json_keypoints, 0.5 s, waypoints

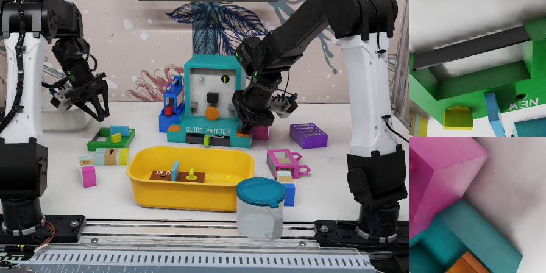R 385 -97 49, 43 22 -88, -81 -34 -48, 0. L 397 255 81, -2 -42 -91, 94 -31 13, 25. Camera -704 -27 467, 93 2 -37, 3 -100 0
{"right": {"points": [333.8, -124.0, 154.0, 393.2, -94.0, 53.6, 377.1, -100.8, 44.0]}, "left": {"points": [399.2, 305.8, 189.4, 417.9, 248.1, 83.5, 375.8, 261.9, 77.9]}}

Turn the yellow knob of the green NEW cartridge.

{"right": {"points": [335.5, -123.3, 149.4, 394.6, -94.0, 48.6, 378.4, -100.9, 39.1]}, "left": {"points": [389.3, 270.8, 209.1, 395.4, 223.7, 96.7, 376.9, 263.3, 87.9]}}
